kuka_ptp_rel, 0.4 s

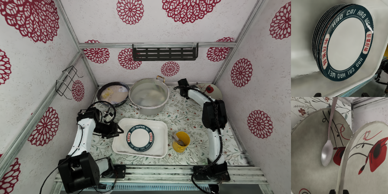R joints 13 131 107 -41 51 -12, 539 -309 123, 48 -69 -55, -1 -63 78, 5. L joints 16 70 53 -80 41 7, 180 243 158, 11 -65 -75, 14 -74 66, 40. Camera -122 61 857, 64 3 -76, 2 -100 -2

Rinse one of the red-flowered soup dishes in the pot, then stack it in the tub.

R: PTP_REL {A1 4.49, A2 -21.53, A3 -16.97, A4 7.33, A5 -16.87, A6 -20.03}
R: GRIP(0.0)
L: GRIP(40.0)
